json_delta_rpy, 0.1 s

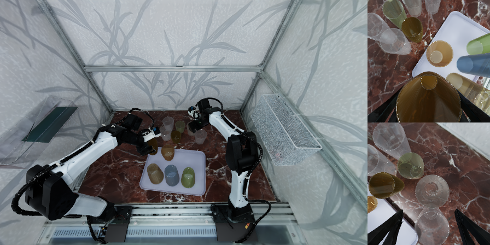R 474 -143 133, 37 29 -89, 61 -79 -1, 94. L 306 124 167, 22 -42 -88, -89 -45 -1, 75. Camera -48 -59 799, 64 0 -77, 0 -100 0

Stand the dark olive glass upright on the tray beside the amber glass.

{"right": {"position": {"x": -0.4, "y": -0.1, "z": 0.4}, "grip": 1.00}, "left": {"grip": 0.65}}
